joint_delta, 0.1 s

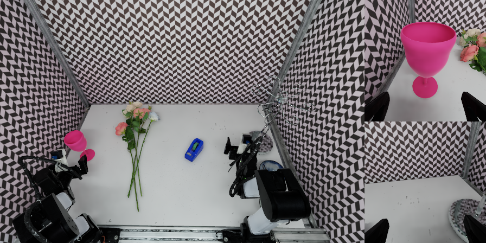R joints 3 89 14 71 7 1, 377 -308 132, 99 -8 -9, -8 -100 -1, 93. L joints 43 68 11 38 33 9, 287 449 112, 95 14 -29, 16 -99 3, 93. Camera -127 -64 869, 64 2 -77, 1 -100 -2

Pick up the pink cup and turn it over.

L512511516498517513500
